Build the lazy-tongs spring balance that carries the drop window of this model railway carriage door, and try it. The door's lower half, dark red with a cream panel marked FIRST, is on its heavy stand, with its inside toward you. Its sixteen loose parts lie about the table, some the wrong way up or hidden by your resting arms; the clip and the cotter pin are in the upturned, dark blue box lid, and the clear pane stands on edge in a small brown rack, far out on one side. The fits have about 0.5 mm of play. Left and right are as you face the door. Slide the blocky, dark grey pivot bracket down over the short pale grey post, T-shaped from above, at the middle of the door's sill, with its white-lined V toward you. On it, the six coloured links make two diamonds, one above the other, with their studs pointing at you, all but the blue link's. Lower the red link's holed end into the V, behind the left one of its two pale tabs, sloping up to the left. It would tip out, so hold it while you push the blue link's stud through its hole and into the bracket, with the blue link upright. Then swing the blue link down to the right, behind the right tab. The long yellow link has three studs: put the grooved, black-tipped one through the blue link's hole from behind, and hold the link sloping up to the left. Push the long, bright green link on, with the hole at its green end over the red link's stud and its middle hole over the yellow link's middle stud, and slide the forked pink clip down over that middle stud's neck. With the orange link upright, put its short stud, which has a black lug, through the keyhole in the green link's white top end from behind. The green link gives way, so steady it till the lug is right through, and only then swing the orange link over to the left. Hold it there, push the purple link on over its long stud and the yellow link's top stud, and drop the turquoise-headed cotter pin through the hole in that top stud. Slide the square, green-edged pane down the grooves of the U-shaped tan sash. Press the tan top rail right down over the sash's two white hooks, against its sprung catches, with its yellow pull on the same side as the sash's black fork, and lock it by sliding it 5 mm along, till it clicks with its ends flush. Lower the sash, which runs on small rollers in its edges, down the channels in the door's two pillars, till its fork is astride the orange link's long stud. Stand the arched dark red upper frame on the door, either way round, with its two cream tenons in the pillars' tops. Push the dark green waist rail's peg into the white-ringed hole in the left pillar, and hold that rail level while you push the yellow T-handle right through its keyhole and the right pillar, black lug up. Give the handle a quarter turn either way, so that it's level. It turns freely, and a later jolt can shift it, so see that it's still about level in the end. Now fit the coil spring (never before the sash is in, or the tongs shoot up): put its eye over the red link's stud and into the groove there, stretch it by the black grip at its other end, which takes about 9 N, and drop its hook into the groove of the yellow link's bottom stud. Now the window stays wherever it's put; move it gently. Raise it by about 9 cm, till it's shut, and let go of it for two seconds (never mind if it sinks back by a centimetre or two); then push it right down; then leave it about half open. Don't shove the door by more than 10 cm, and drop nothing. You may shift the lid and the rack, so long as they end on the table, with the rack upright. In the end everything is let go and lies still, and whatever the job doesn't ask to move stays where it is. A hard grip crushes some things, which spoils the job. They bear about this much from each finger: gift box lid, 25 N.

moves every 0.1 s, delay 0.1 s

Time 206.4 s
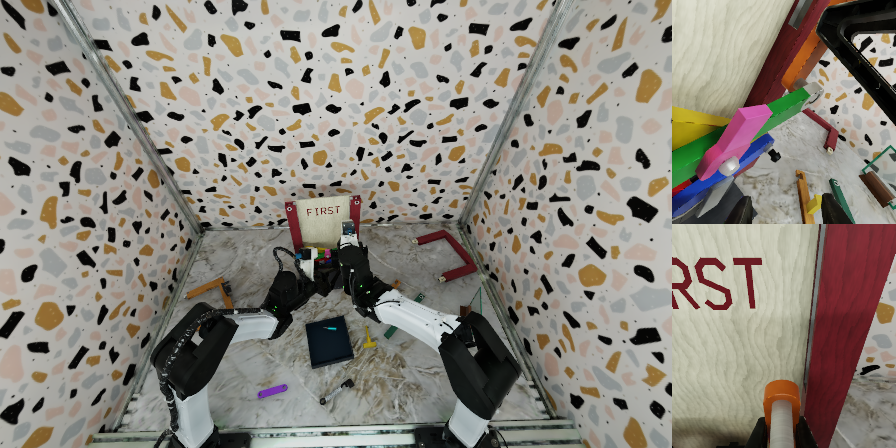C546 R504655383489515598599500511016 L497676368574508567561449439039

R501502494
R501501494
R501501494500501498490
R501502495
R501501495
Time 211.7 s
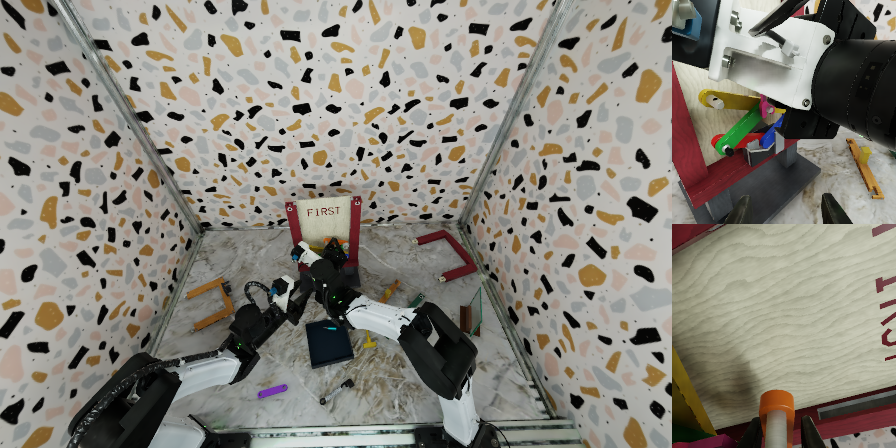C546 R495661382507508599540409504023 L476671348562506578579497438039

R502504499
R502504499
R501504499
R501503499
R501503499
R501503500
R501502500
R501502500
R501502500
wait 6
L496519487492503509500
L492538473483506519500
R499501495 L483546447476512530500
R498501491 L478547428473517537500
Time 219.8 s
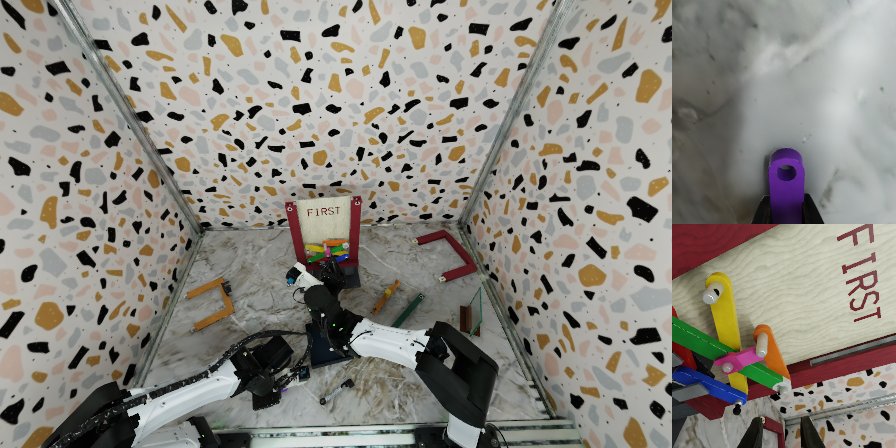C546 R494661364507509599540408505022 L454717292507600502525500403016

L497504498
L497504498
L497504498
L497504498
L497504498
R500490503505493497500 L495499496498499502490
R499480505510486494500 L493495495497499503490
R506471505517476488500 L494482496498500503490
R514466505522469484500 L496470499500500502490
R522468503527463481517 L507459516509504499490
R521472499530458479517 L515454532518507497490
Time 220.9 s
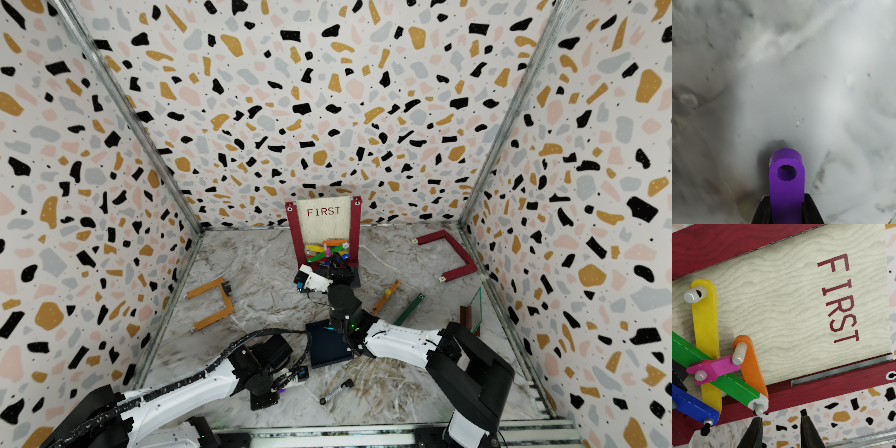C546 R498655367486497599529404501026 L453713292506600502525500403016

R520487494531456477510 L525457550530512496490
R517500490531455476500 L533461564539515495490
R513512488529455475500 L538459575546515495490
R510524489527455474500 L543453583551514493490
R505536493524456473500 L545444584554510494490
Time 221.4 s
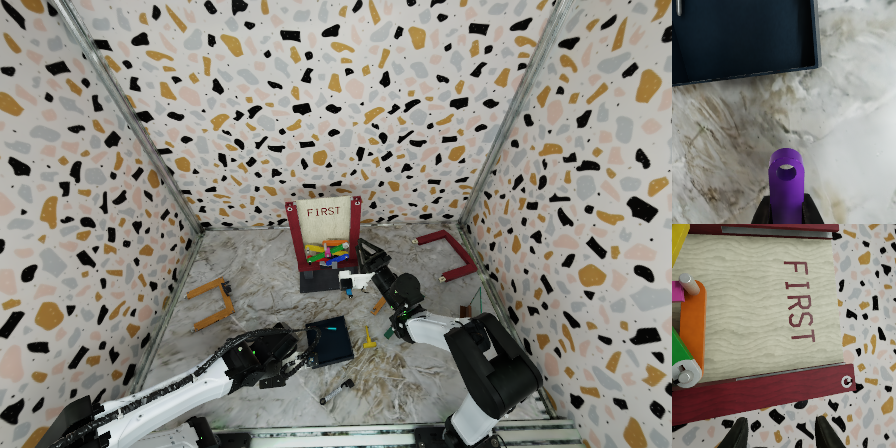C546 R514652373443477579510403478039 L462702309513593535510533406016

R501536497522457474500 L545438583556507495490
R494524501523460477500 L540433579556502496490
R490519503522463479500 L535427576557497495490
R488516503517471483500 L528422571556490495490
R489517505511479486500 L524416565556486494490
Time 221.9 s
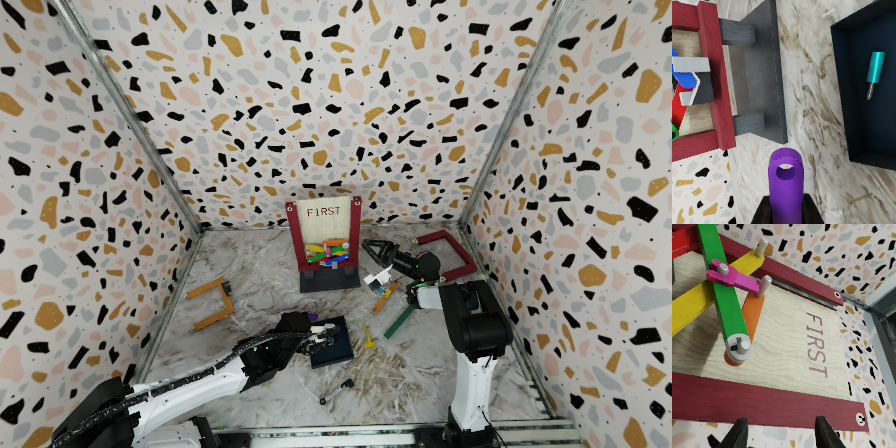C546 R516658379410479538500412452039 L476688336519558579501581441016

R494519502504488491500 L518417558551481493490
R498521502499495495500 L513416552548478491490
R501524502495498497500 L510426542539480490490
R502523504494500498500 L505439531530483490490
R503521505494501498500 L499453517520488490490
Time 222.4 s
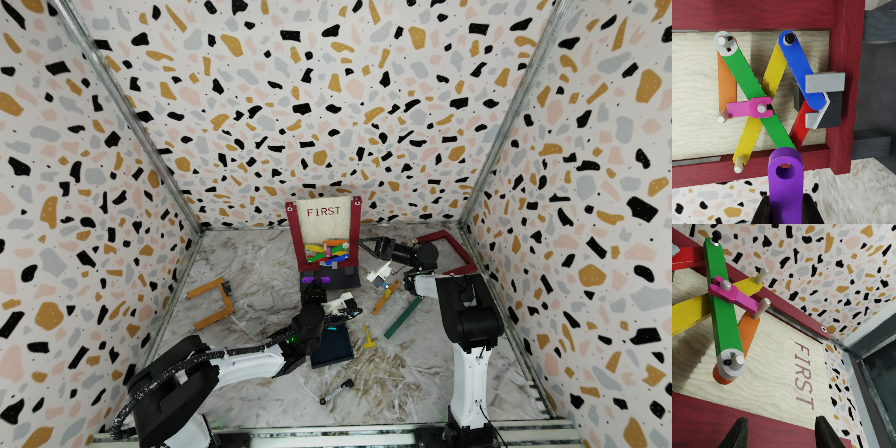C546 R513658378404483522501419441039 L484675356504513599502599487016

R502520505494501499500 L497463509513492491490
R502518505494501499500 L496471504509495492490
R502514504494501499500 L497477503507497493490
R502508502496501499500 L498480503506498493490
R502503500 L499481503505498493490
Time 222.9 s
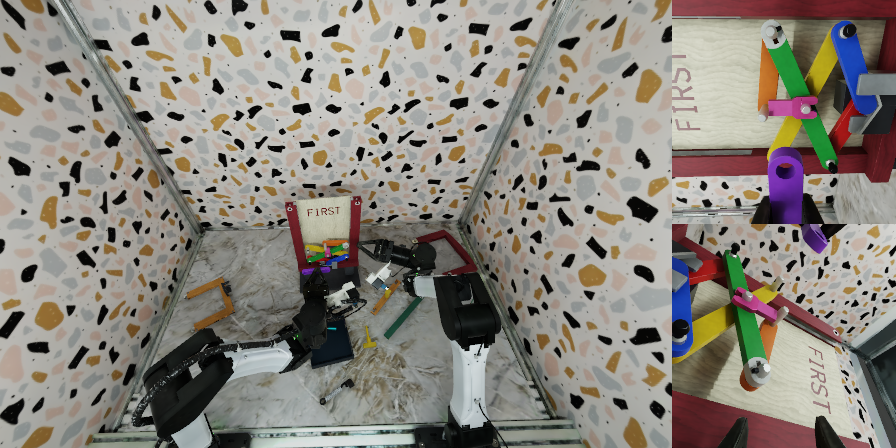C546 R513662379404485523500417445039 L484669359498503600504600497016

L500484502505498494490
R501498499 L500488501503499495490
R500496499 L499494501502500497490
R500496499 L500499500
R500496499
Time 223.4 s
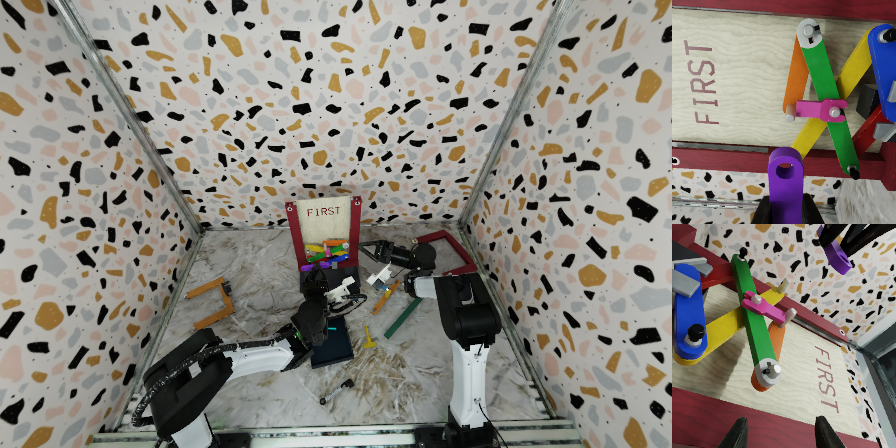C546 R514664380404486524499415447039 L484664359496498600510600502016

R500496499
R500496499
R500496500
R500496500
R500496500
R500496500
R500496500
R500496500
R500496500
R500497500
R500498500
hold
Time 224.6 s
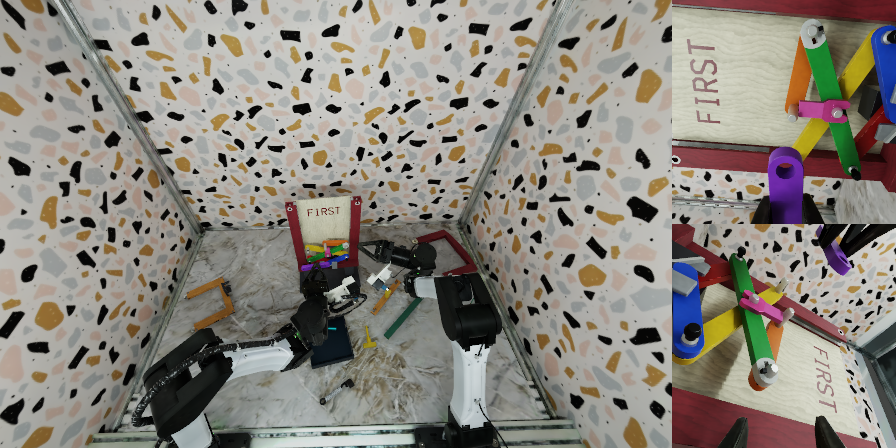C546 R514663379404486524499415447039 L484664359496498600511599502016

hold
L499502505
L499503510
L500503515
L499504519
L501504520
L502504515
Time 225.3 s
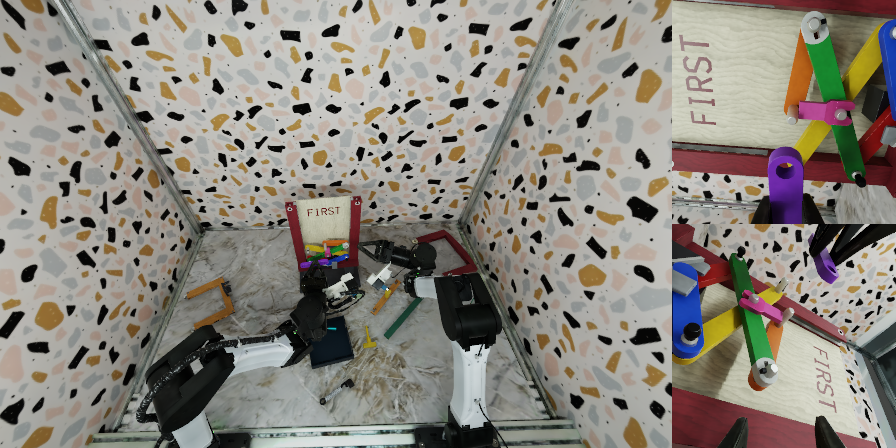C546 R514663379404486524499416447039 L483664363496498600511599503016

L503503513
L503503512
L502503513
L501504512
L501505512
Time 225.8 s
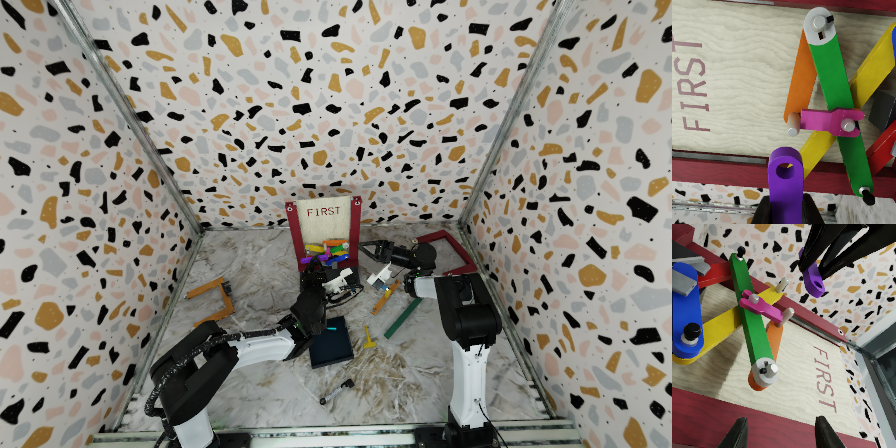C546 R514663379404486524499416447039 L483664366496498600511599503016

L502505512
L502504510
L502503507
L502503505
L502503505
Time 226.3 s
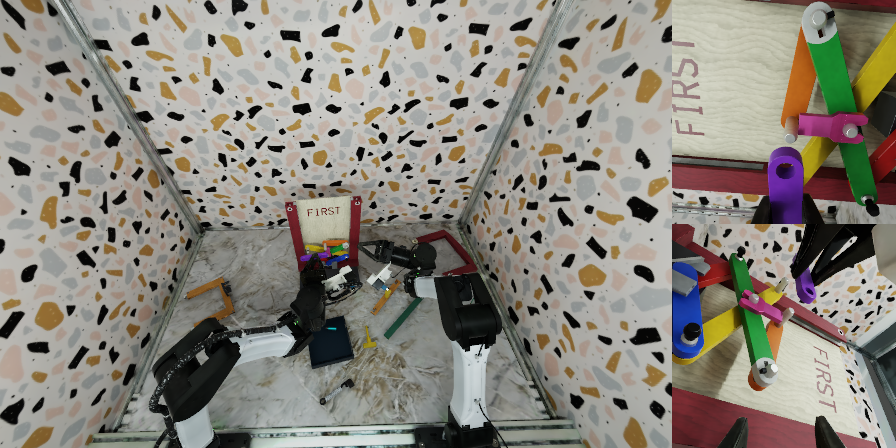C546 R514663379404486524499416446039 L483665368496498600511599503016

L502503505
L502503505
L502503504
L501503502
L500502501
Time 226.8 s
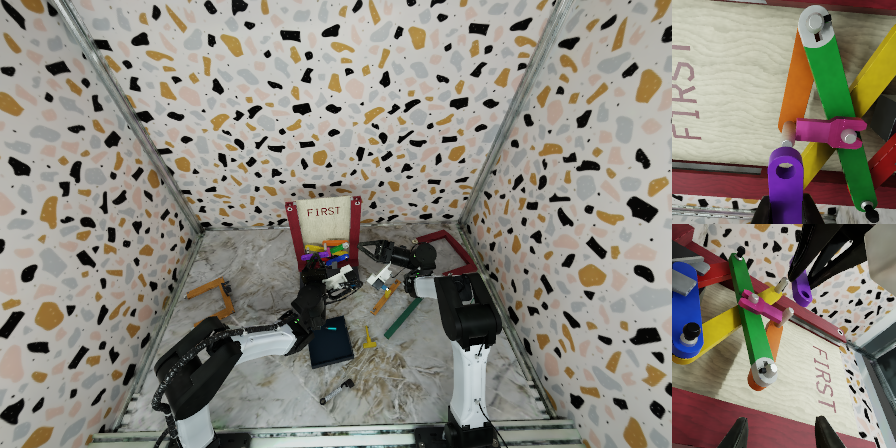C546 R514663379404486524499416446039 L483665369497498600511599502016

hold
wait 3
L501500500499498499490
L502500500499497497490
L502501502498495495490
L501502502498494494490
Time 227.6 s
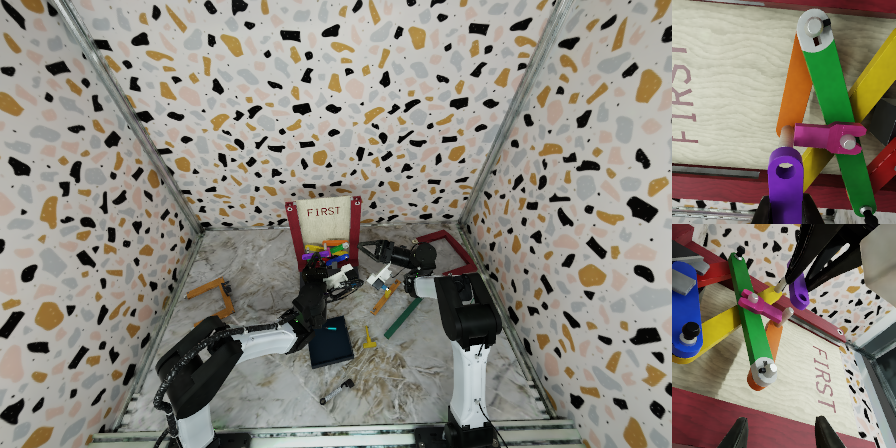C546 R514663379404486524499416446039 L484665370496499600512599502016

L498503503498493495490
L497503501498494497490
L497503500498496499490
L497502500499497499490
L497502499
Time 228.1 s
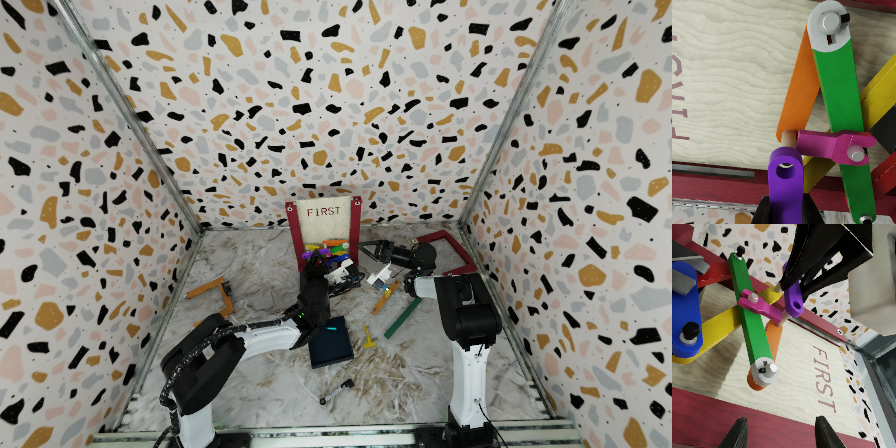C546 R514663379404486524499416446039 L483666372491501600517599501016

L498501499
hold
L499500499
hold
L500500499
L499500499
L499501500
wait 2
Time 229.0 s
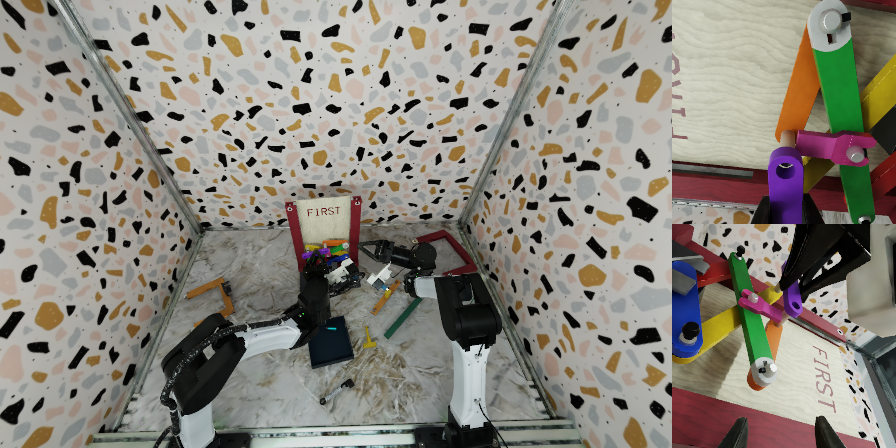C546 R514663379404486524499416446039 L483666372490501600517598501016

L500500500
L500499501
hold
hold
L499501501
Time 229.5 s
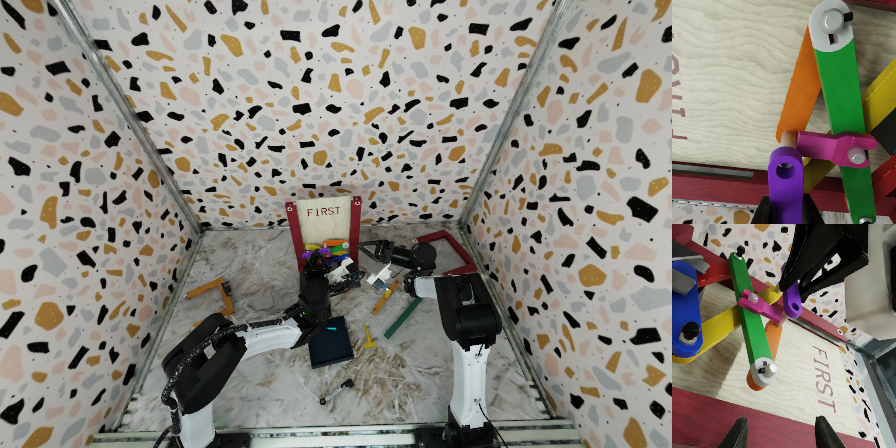C546 R514663379404486524499416446039 L483666373490501599517598501016

L499501502
L500500502499499500490
L499500503
L499500504499498500490
L499501503499497500490
L498501504498497500490
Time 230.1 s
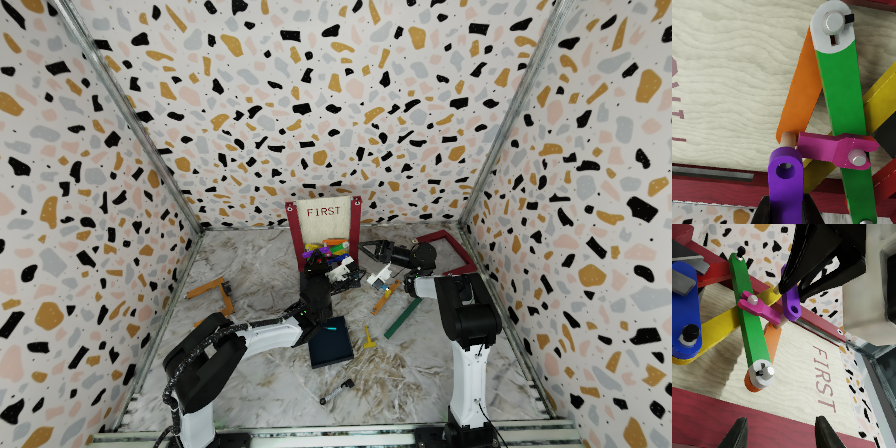C546 R514663379404486524499416446039 L484665373488502599518598500016

L498501503
L498501503
L498501503499499500490
L498501504499498500490
L498501504
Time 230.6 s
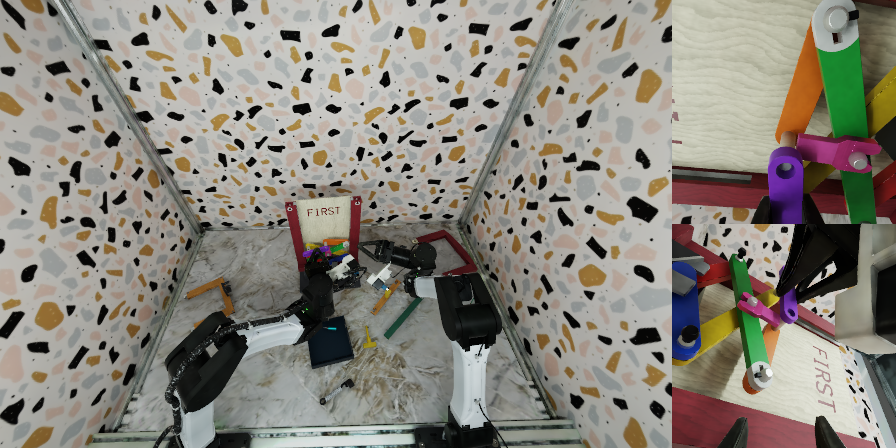C546 R514663379404486524499416446039 L484665374486503599518598499016

L498501504
L498501503
L498501502
L498501502
L498501502
L498501502
L499501502
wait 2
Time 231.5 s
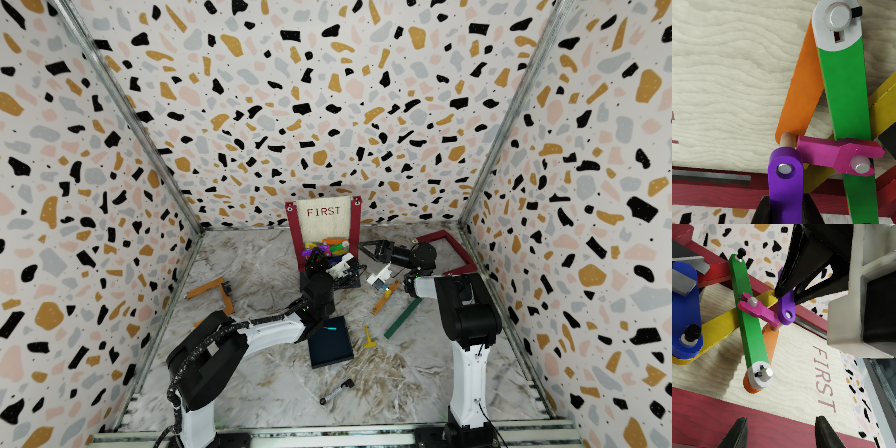C546 R514663379404486524499416446039 L483665375484504599518598499016

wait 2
L500500500
L501500499
L501499498500500499490
L502498498500500497490
L502497498501500492490
L503495498501500487490
L504493498502500484490
L505491498502500483490
L505489498503500484490
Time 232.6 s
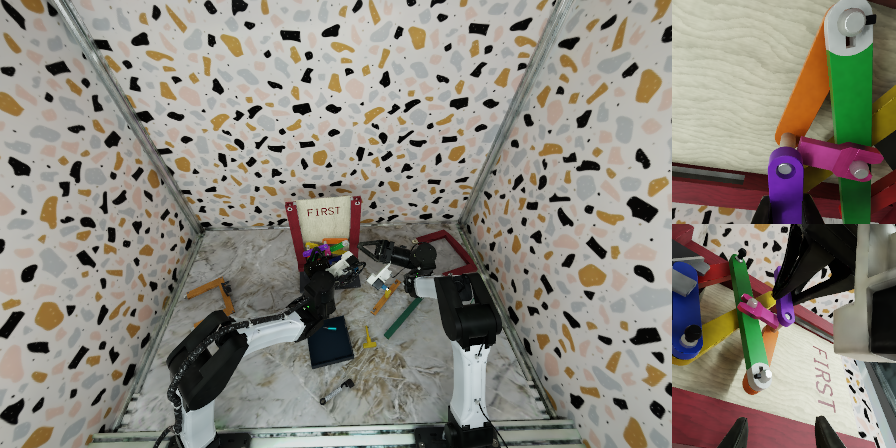C546 R514663379404486524499416446039 L484666376484505599528596499016

L506487497503501485490
L506486497503501488490
L507485497503501490490
L507484497503501492490
L507484497504501493490
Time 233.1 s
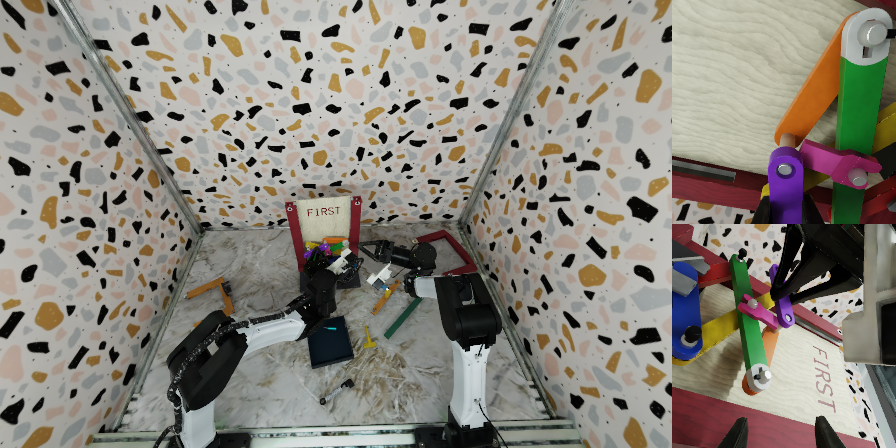C546 R514663379404486524499416446039 L484666376484507598538592499016

L506483496504502493490
L506483497504502494490
L506483497504502494490
L506483497504502495490
L506483497504502495490
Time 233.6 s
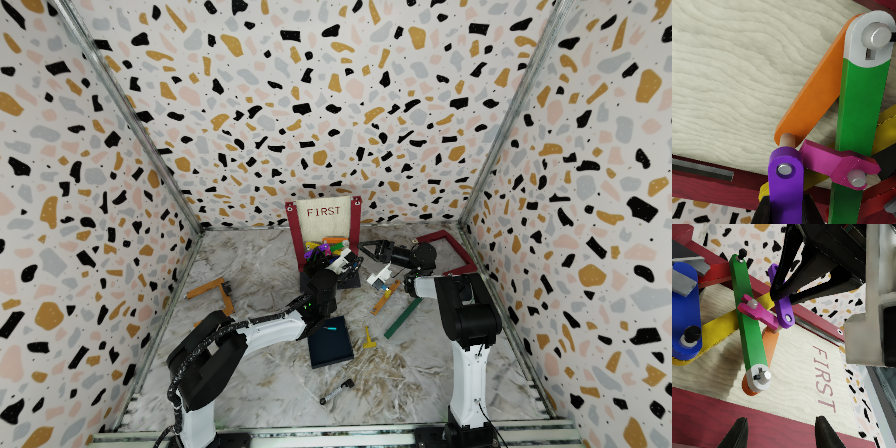C546 R514663379404486524499416446039 L484666376484508598540591500016

L504484498504501496490
L503485498503501496490
L503487498503501497490
L502489498503501497490
L501493498
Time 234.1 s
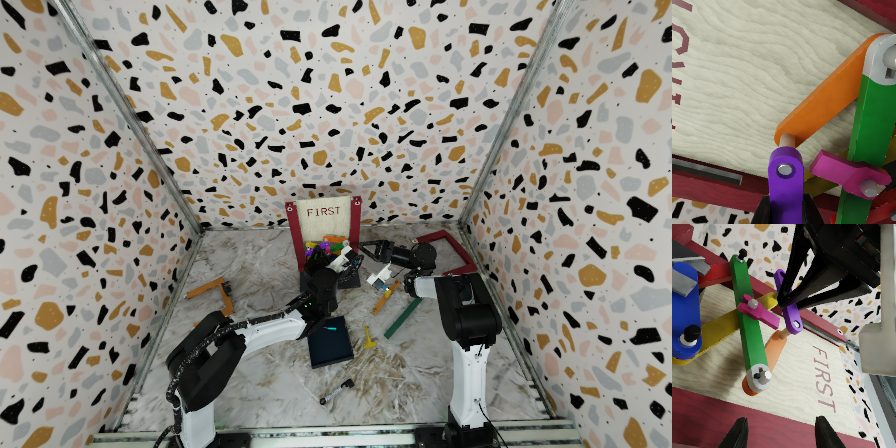C546 R514663379404486524499416446039 L485663376485506599544590502016

L499503498
L497508499498499503490
L496509499498498503490
L496509499498499503490
L497508499498499503490
L497508499498499503490
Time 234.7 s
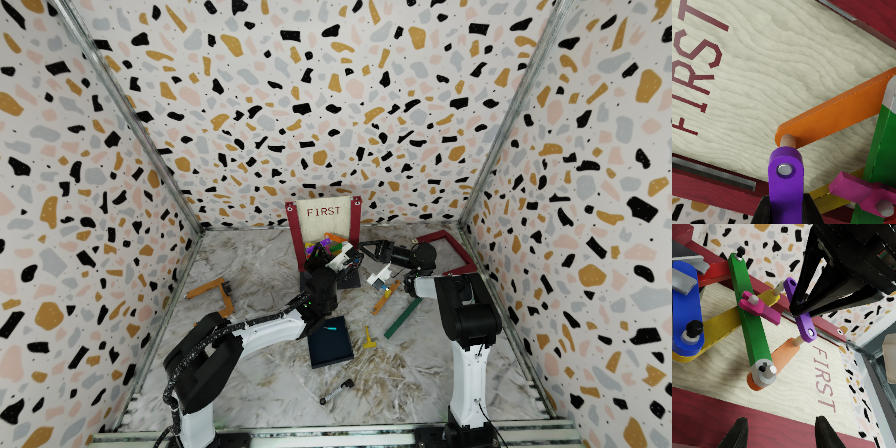C546 R514663379404486524499416446039 L486660376486504599546589503016

L498506500498499502490
L498505500
L498505500
L498505500
L498504500
L499503500
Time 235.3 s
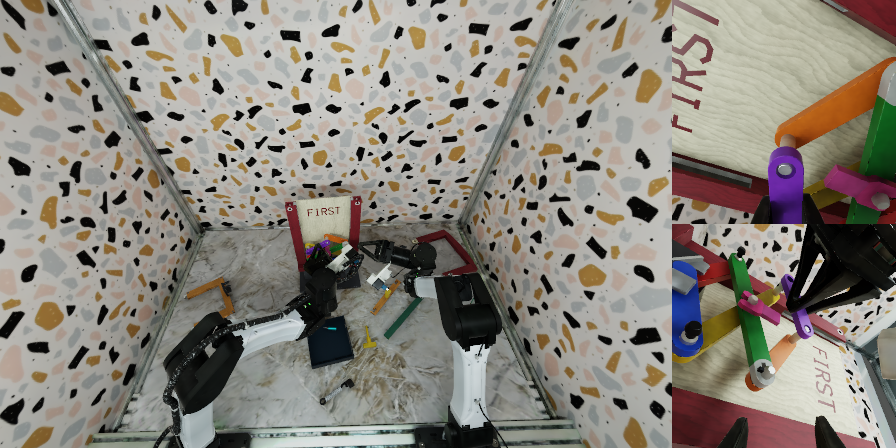C546 R514663379404486524499416446039 L486661375486504599545589502016

L500502500
hold
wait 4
L501500500500499499490
hold
hold
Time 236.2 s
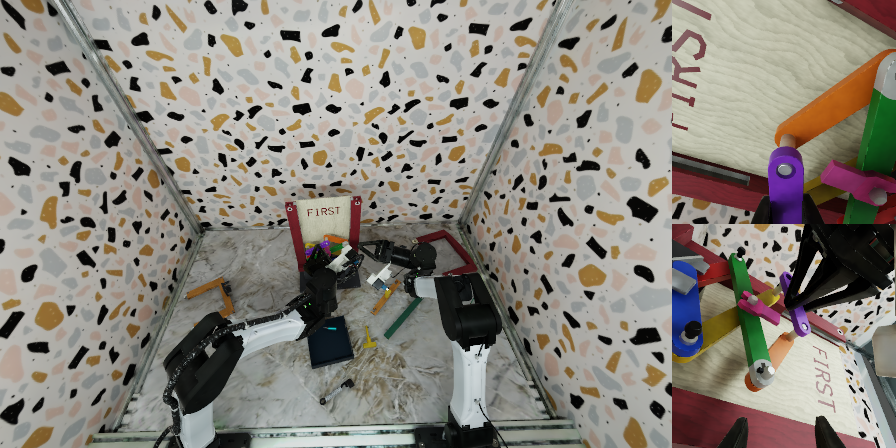C546 R514663379404486524499416446039 L485662375485505599544590502016

L500499501
L499498502
L499498503501501499490
L499498503502502499490
L501498502502503499490
L501498502502504500490
L500498502503504500490
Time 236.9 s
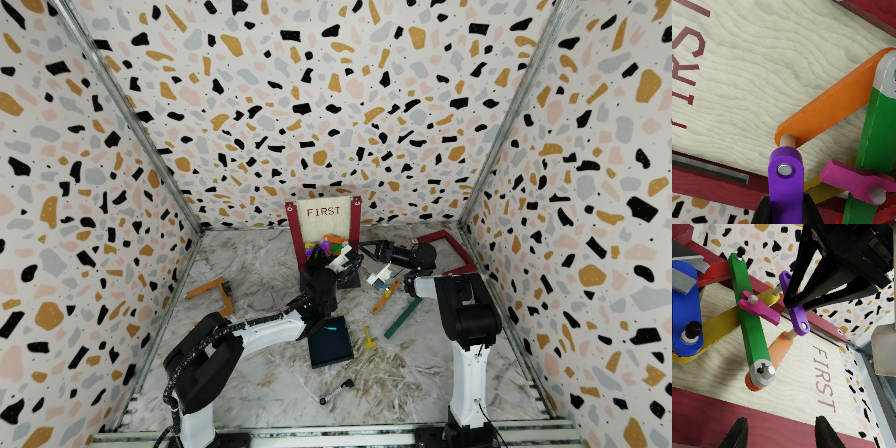C546 R514663379404486524499416446039 L485662375485505599545589502016

L500498503503504500490
L500497503503504500490
L500496503503504500490
L500497502502504500490
L500498502502503500490
